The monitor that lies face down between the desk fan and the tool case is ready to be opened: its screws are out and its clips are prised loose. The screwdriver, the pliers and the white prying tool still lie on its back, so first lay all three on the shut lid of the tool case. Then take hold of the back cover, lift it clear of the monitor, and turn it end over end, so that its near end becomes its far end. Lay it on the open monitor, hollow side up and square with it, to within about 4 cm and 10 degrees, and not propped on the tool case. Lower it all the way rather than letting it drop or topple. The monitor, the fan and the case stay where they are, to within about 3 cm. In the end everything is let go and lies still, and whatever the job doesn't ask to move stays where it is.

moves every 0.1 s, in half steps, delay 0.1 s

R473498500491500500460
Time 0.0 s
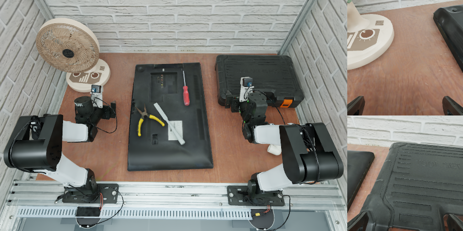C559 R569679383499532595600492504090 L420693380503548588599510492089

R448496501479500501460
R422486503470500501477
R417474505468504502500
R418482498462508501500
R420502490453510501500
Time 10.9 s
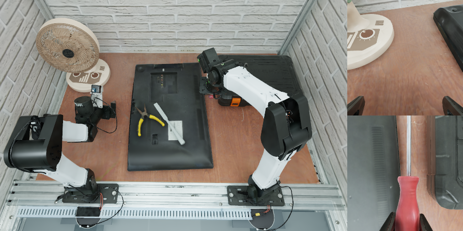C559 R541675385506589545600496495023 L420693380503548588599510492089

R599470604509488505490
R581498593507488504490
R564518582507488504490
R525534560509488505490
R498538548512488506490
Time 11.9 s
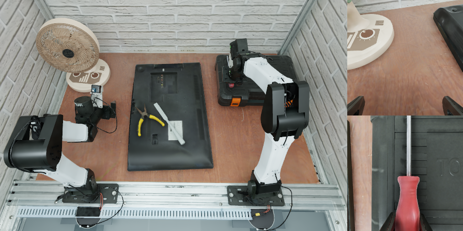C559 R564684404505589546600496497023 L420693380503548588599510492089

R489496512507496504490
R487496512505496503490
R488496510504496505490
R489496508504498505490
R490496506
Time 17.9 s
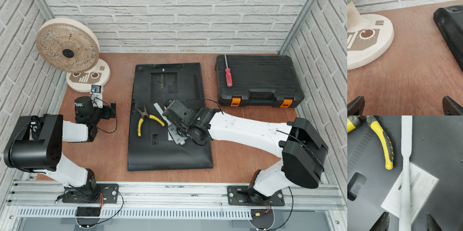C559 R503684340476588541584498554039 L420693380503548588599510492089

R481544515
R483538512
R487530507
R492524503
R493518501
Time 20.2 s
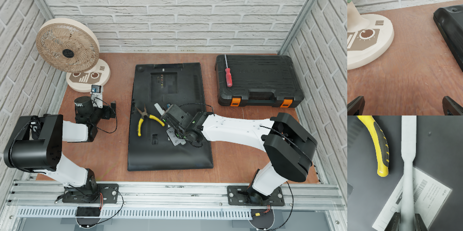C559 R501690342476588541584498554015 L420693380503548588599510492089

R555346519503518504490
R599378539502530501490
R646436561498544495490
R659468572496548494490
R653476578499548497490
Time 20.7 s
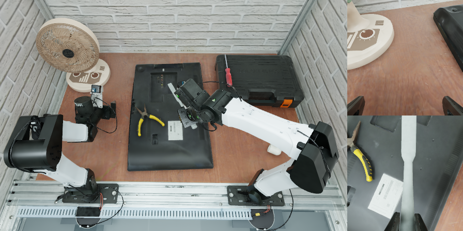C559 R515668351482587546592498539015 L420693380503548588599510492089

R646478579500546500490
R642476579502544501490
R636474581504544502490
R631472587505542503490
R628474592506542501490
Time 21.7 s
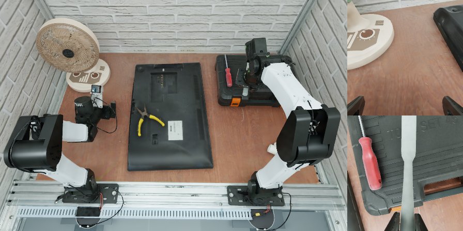C559 R577667386516588544595497470015 L420693380503548588599510492089

R636478590504548500490
R637488583503548499490
R637496579502550496490
R603532557499540497490
R571564536497528496490
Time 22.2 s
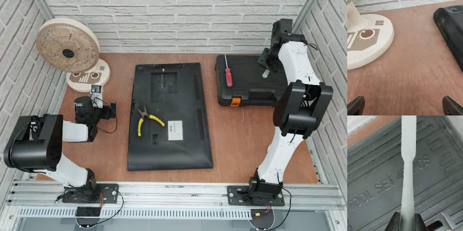C559 R605667406528587540582500443015 L420693380503548588599510492089

R537580512496516498490
R522576514502510496490
R514556516505506494490
R510538521510506494490
R510514521510504494490
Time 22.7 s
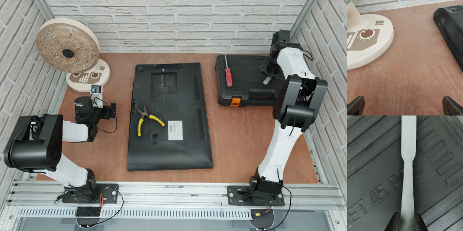C559 R611683407530589533578497437015 L420693380503548588599510492089

R508506515507504495490
R506500510504504497490
R505500507
R504500506
R504498506
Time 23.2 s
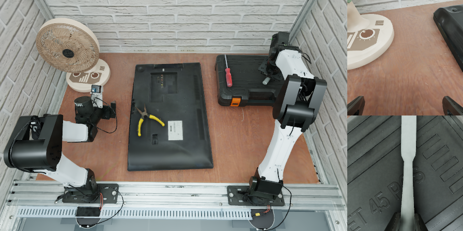C559 R611685409531588536577498436015 L420693380503548588599510492089

R504498506
R504498505
R505498503
R504498502
hold
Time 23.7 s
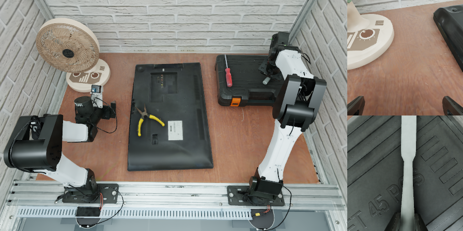C559 R612685409533588536576498435015 L420693380503548588599510492089

hold
hold
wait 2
R500498500500500500526
R499498502500498500526
R500498500500498500521
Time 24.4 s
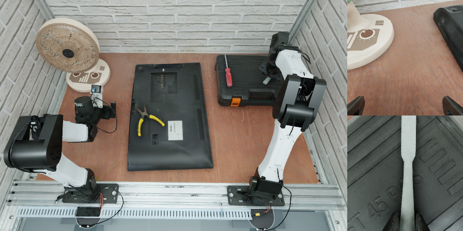C559 R612685409533587536576498435029 L420693380503548588599510492089

hold
hold
hold
R495470497
R494440495
R483410489500496500500
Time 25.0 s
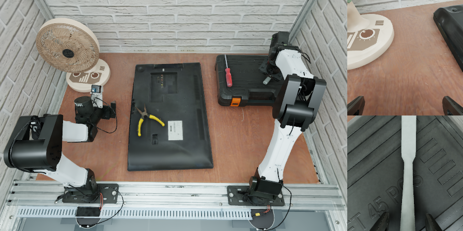C559 R612683410533587536576498435039 L420693380503548588599510492089

R474396480500494500500
R423424454496474500500
R374448431496454500500
R337464419497438501500
R325468429504432502500
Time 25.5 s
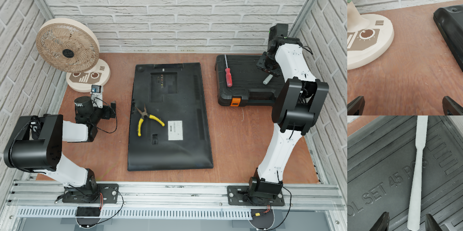C559 R601673404529588537583495445039 L420693380503548588599510492089

R331474443510430503500
R337482446509430505500
R335486445509430505500
R333484444509430505500
R332484442508430506500
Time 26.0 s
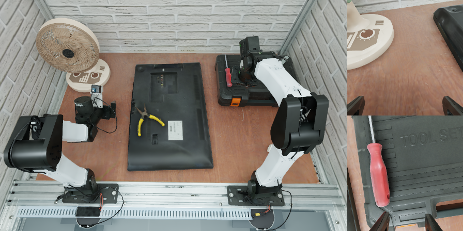C559 R571673392512589544598496482039 L420693380503548588599510492089

R334486438508430506500
R337488437506432505500
R337490433505432507500
R335490432505432507500
R337490428504432506500
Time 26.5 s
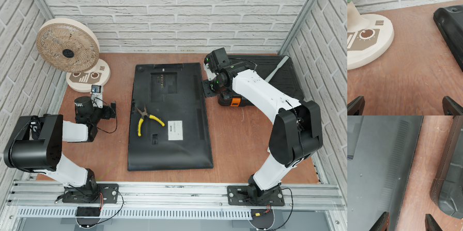C559 R534674379489589545595496531039 L420693380503548588599510492089

R340490427504432506500
R339494429501432507500
R335498436501432507500
R332500437499432506500
R346500437499436506500
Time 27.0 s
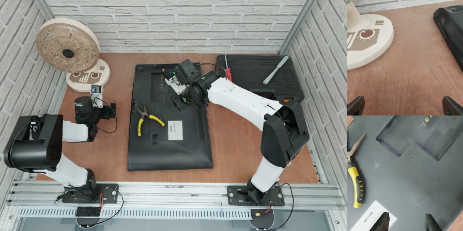C559 R505673367471588537575497566039 L420693380503548588599510492089

R362498441499440506500
R416498457498460504500
R460498473496476503500
R493498483495488502500
R499498488495494502500
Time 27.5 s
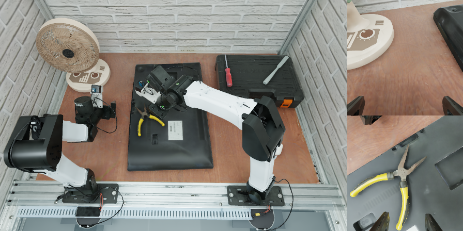C559 R480674358459587527550497586039 L420693380503548588599510492089

R498496490496494503500
R497496492496496503500
R499496493
R500496496
R501496498
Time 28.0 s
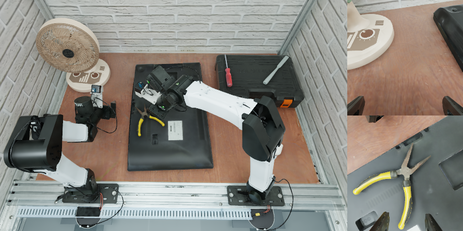C559 R480675357458588525548498588039 L420693380503548588599510492089

R503496499
R502496501
R502496501
R500496500
R500496500
R500496500
R500496500
R500496500
R500496500
R498522504
R494546508
R492570512
R488588514
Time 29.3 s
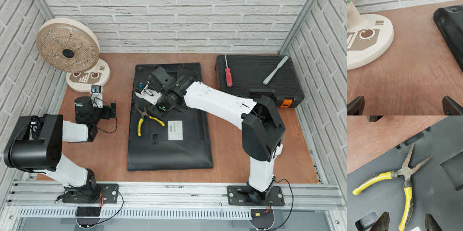C559 R480676357458587524548499588039 L420693380503548588599510492089

R486586515
R486580515
R487566512
R490556511
R492548507
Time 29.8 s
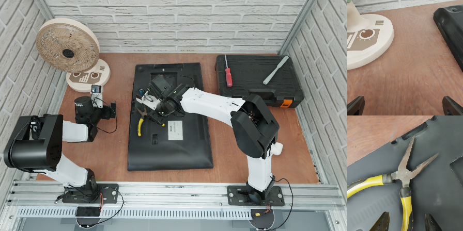C559 R478686359457587525548499588039 L420693380503548588599510492089

R495542504
R499536502
R502536501
R503536499
R503536499
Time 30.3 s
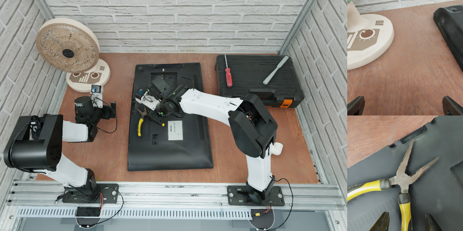C559 R477688360456586526548498588039 L420693380503548588599510492089

R504532497
R503520499
R500506500
hold
hold
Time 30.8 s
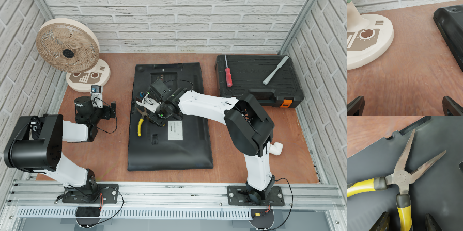C559 R478692359458587524548499588039 L420693380503548588599510492089

hold
hold
R500500500500498500460
R500500500500498500460
R500500500500498500481
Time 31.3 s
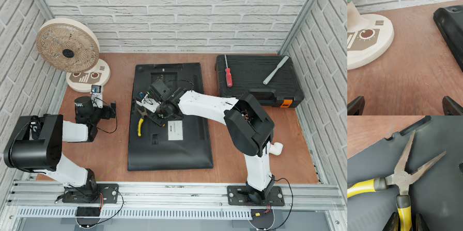C559 R477692359457587524548499588016 L420693380503548588599510492089

R503498504501502498487
R503498504501502498487
R503500504501502498487
R507464499
R510428498
R520382497
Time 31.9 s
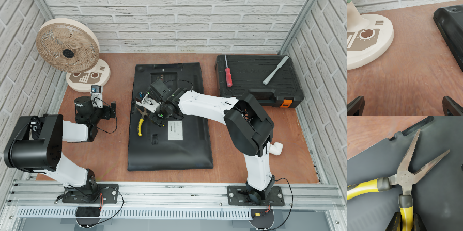C559 R478692359458588523547499588014 L420693380503548588599510492089

R524338501503504504490
R560330519507518508490
R598340537509532509490
R637388552505546507490
R653430565504554505490
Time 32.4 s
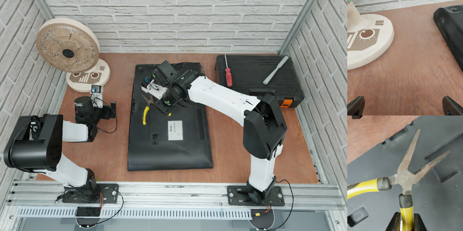C559 R488672363462588527555499583014 L420693380503548588599510492089

R657462566503558504490
R655474561503558504490
R648468562504558505490
R645456567510558507490
R643452571512556508490
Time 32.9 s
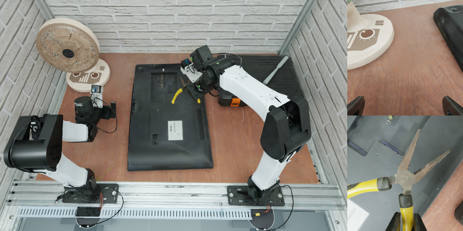C559 R522671378477590537583498556014 L420693380503548588599510492089

R646454570512556506490
R646454570512556506490
R643454575513558505490
R640454582513558505490
R641462585513558502490
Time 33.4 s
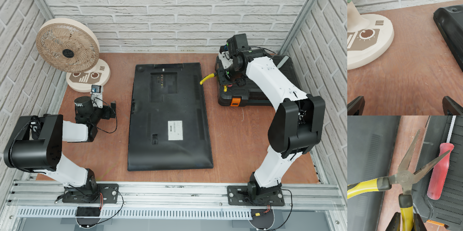C559 R554668391493589544598498520014 L420693380503548588599510492089

R644474582508558502490
R647474577506558501490
R644478578506558501490
R642482574507556499490
R603518557507544499490
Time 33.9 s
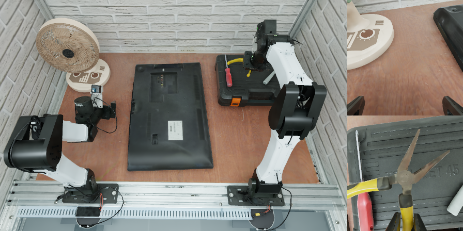C559 R582667406508589545599498485014 L420693380503548588599510492089

R569552540505530498490
R530570524504518500490
R508570529509508500490
R501550530513504500490
R500526531516504499490
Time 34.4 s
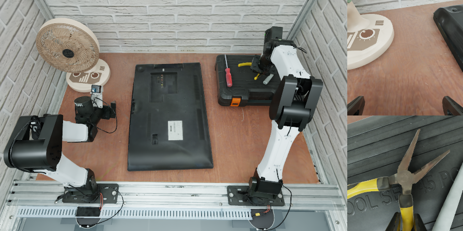C559 R598682411517591539594497466014 L420693380503548588599510492089

R500502531517502497490
R495498522512502499490
R496496516509502500490
R495496513507502499490
R495496513507502499490
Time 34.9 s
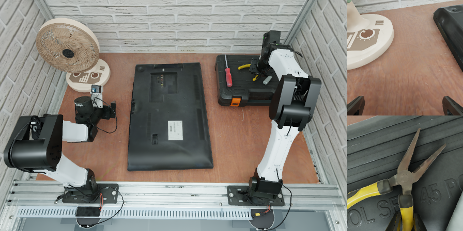C559 R598685413518589543594497466014 L420693380503548588599510492089

R495494513506502501490
R497494510506502501490
R498494508
R496496507
R497494505
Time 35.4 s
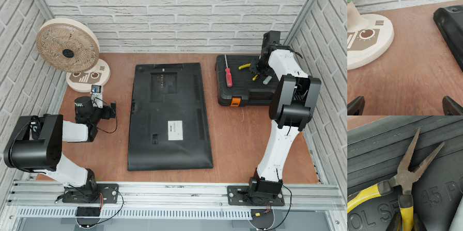C559 R598685414518588544594498465014 L420693380503548588599510492089

R496496503
R497496501
hold
hold
hold
R500498500500500500540 L513494500489498499500
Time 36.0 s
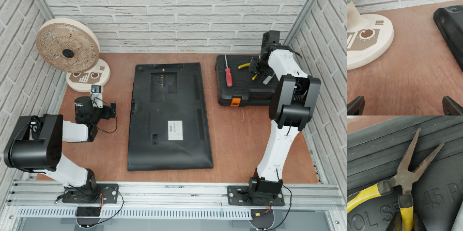C559 R598684415518587545594499465014 L420693380503548588599510492089

R500496500500500500540 L527488500480496499500
R500470496498500499536 L538478504471494499500
R498446490498500499509 L541476503465492498500
R495416484498500499505 L538490495456488498500
R491402473 L537506485447486498500
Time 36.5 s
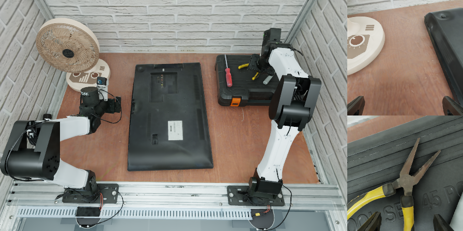C559 R598681416518586547594499465059 L428687383504556583599509489089

R474404437498492499500 L540512480443484498500
R458408407503486499500 L542512479440484499500
R440414375508478497500 L545520478435484500500
R429420367513472497500 L545526474432484501500
R421428372518466496500 L546526472429484502500
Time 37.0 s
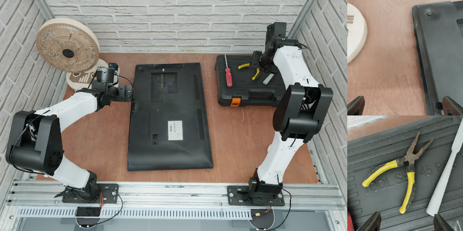C559 R593667406517586548595499468059 L439682386503573568600504491089

R420432379520464497500 L547524470429482502500
R422438384520464497500 L547524470429482502500
R427442389520466497500 L546524467431484503500
R439454404517472497500 L544526462431486503500
R448464417513476497500 L541526460434488502500
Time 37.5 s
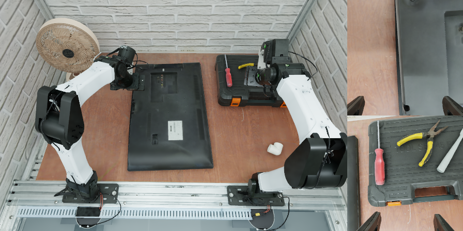C559 R577653378508578563599498489059 L453681391501593537600500497089

R469482451505484498500 L533524456440488503500
R485498472498490499500 L527522455445490503500
R497512485494494499500 L511518452457492505500
R498516486493496501500 L501516453469494504500
R498516486493496501500 L492512453475496505500
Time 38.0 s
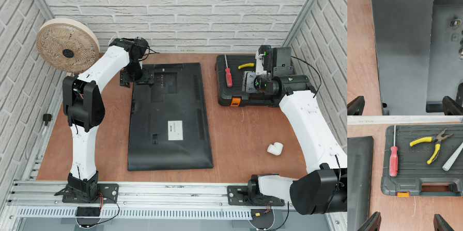C559 R572648372504573568600498496059 L461683392501599514600499502089

R497514487493496501500 L493510465482496504500
R497510487494496499500 L496508473487498504500
R498506490 L497508479489498503500
R499504493 L499508484490498502500
R500500496 L500506491493500501500
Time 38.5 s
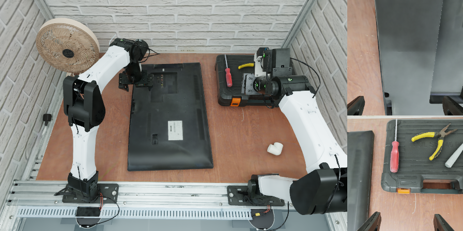C559 R571650370503575566600498498059 L460683388499600508600501503089

L500506496
hold
R500496500
R500496500
hold
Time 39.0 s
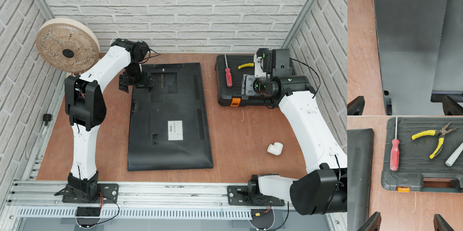C559 R571650370503576565600498499059 L460684387499600505600501504089

hold
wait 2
L503520499
L508542497
L506554496
L507552499
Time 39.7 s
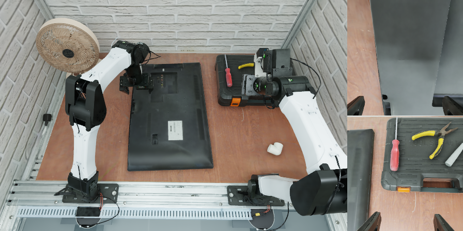C559 R571650370503575566600498498059 L460688386498600504600502503089

L506540505
L505536507507498499500
L504526506
L503514504
L502504505
